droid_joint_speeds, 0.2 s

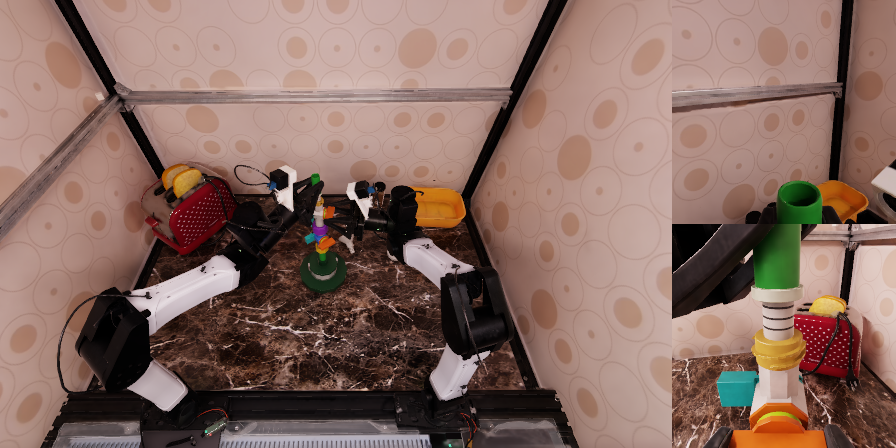R joints 19 99 66 30 -65 -1, 395 -49 289, 19 98 -1, 98 -19 -2, 46. L joints -38 92 67 39 3 -2, 400 -11 389, 74 -63 24, -65 -76 3, 19. Camera -131 -52 878, 64 -1 -77, -1 -100 1

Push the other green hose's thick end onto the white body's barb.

[0.00, 0.00, 0.00, 0.00, 0.00, 0.00, 0.61, -0.01, 0.03, -0.08, 0.07, -0.01, -0.02, 0.94]
